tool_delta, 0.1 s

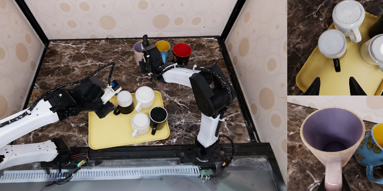R 9 704 619, -22 58 79, 95 -5 30, 17. L -147 672 353, 39 81 43, 65 9 -76, 45. Camera 821, -1 86 51, 100 1 0

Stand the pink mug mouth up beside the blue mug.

R532508504494514516483 L471506512502496480501
